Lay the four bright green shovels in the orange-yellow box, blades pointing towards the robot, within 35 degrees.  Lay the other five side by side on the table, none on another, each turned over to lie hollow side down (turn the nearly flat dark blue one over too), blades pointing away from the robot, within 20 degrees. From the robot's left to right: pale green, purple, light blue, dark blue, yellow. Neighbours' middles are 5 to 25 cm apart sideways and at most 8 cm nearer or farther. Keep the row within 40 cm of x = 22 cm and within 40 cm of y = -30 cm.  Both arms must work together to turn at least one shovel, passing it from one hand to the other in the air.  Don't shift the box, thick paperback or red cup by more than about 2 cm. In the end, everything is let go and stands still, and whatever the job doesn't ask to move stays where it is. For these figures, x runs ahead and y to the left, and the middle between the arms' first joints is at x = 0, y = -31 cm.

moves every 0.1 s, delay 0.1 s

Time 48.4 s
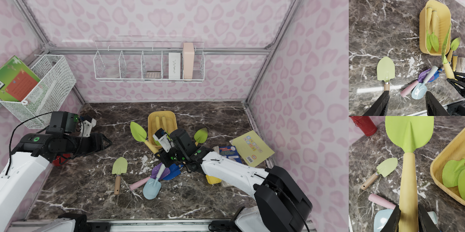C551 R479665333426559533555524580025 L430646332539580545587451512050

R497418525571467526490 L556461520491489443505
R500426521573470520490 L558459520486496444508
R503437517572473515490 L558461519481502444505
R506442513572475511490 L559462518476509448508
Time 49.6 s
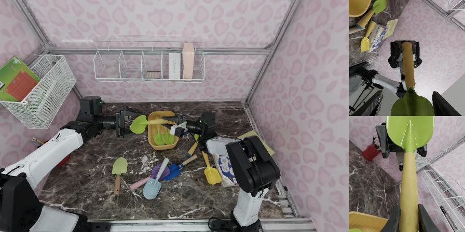C551 R484639357402492517516419557025 L466629348597519514508419558068

R502485498509497501490 L503489497501503497500
R502485499508498501490 L503490498501503497500
R502486500508498501490 L503490498501503497500
R502487500507499501490 L502491498501503498500
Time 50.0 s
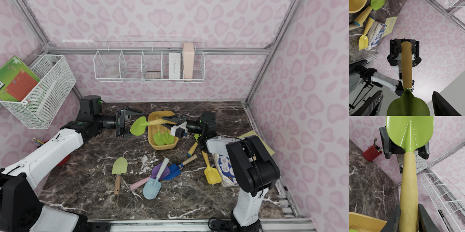C551 R484638356402491515516417554025 L467628347597518513507419558068

R502491500504499501490 L502494499
R501496499 L501497500
R500498499
L500502500
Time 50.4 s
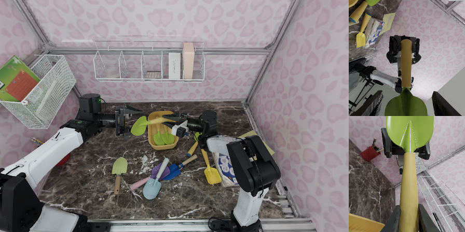C551 R485635356401490513516415550025 L467626347598516511507418557068

hold
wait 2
L507503501
L515504502
L526506505500500501500
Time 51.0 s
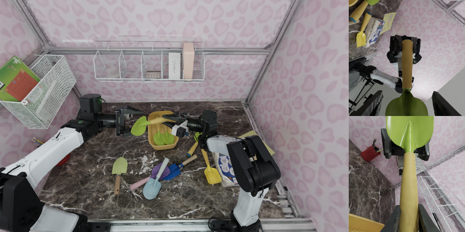C551 R485635356401490513516415550025 L469626346598516509508418557068

L533507510
L530507511501497502500
L525504511501496501500
L513499510502495500500
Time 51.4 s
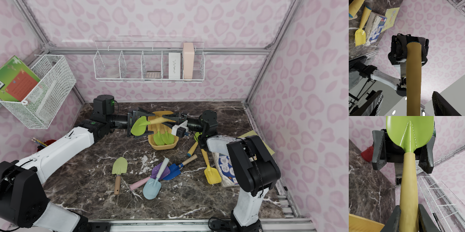C551 R485635356401490513516415550025 L480630346598518506511420559068

L505497510502495500500
L500497509502496500500
L500498508502496500500
L500499507502497500460
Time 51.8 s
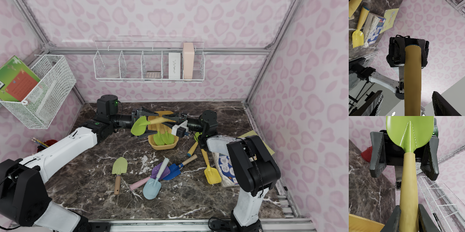C551 R485635356401490513516415551025 L481629347598518507510420558068

L499499507502497500460
L499500505501498500460
R501500502 L500499502501499500471
R501500502 L500500500500500500480
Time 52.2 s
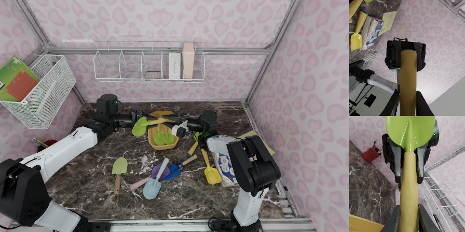C551 R485635356401490512515415550025 L481629349598518510509419558021

R501500502 L500500500500500500480
R501500502 L500500500500500500480
R501500502
R501500502
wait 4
R500500501500501500538
R500500501500501500538
R500500500500501500531
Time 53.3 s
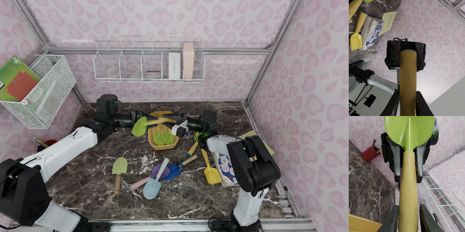C551 R485635357402489514516415551045 L481629349598518510509419558021

R500500496
R499500494501497499500
R499500493502497499500
R499501494501497499500
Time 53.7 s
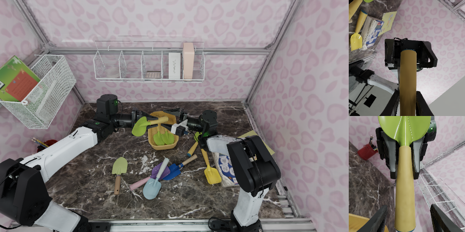C551 R485635358402489517518416551061 L481629349598518510509419558021

R506502493501497500500 L492498499
R512504494501497500500 L484497498
R528505492 L477507508508493508490
R540504490501497500500 L470516518516487516490
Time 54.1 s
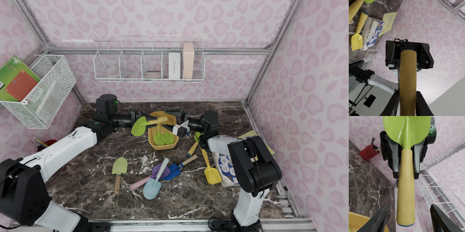C551 R488636357402490515517415550061 L479630350597519512509419558021

R538503489500498500500 L477530530526482529490
R529501490 L484538539534479540490
R513500490500497500500 L490541544536482547490
R504500492500497500500 L493545545535485551490
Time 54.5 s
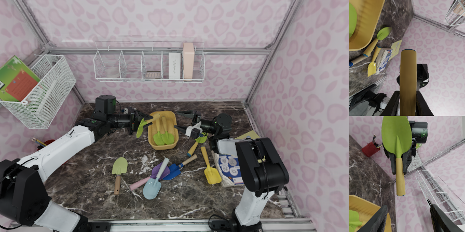C551 R500636356402490516517415549061 L475640360584540536526411538021

R500501494 L491549547532489555490
R499501496 L487552546529491557490
R499502496 L486548544526494559490
R499502497 L485542542525496560490
